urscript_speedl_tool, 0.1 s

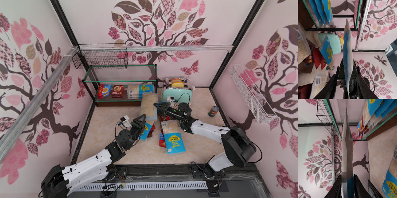R 38 624 460, -87 2 49, 1 100 -2, 24. L -35 626 371, 49 1 87, 1 -100 1, 36. Camera 883, -1 77 64, 100 1 0

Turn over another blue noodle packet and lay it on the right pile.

speedl(in_tool([0.045, 0.013, 0.019, -0.08, 0.10, 0.00]), a=5) # right
rq_move(194) # right
speedl(in_tool([0.024, 0.022, -0.102, 0.12, -0.18, 0.04]), a=5) # left
rq_move(154) # left
